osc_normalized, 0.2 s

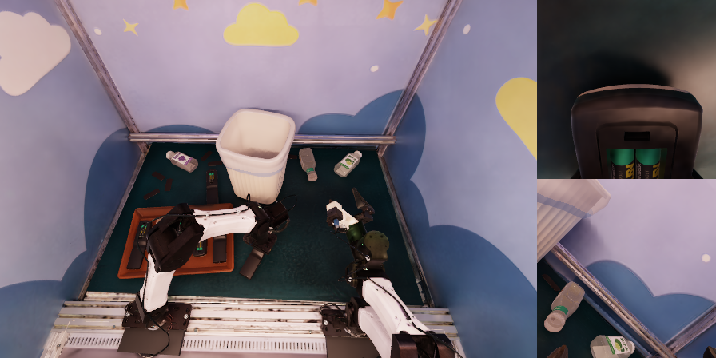R 310 -265 242, 97 21 12, 7 -71 70, 78. L 241 -6 16, 6 -3 -100, -44 -90 0, 49. Camera -123 -55 895, 61 3 -79, 4 -100 -1

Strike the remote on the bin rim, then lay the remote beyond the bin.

[-0.070, 0.062, 0.103, -0.163, -0.118, 0.083, -0.66, 0.000, 0.000, 0.003, 0.000, 0.000, 0.000, 0.87]
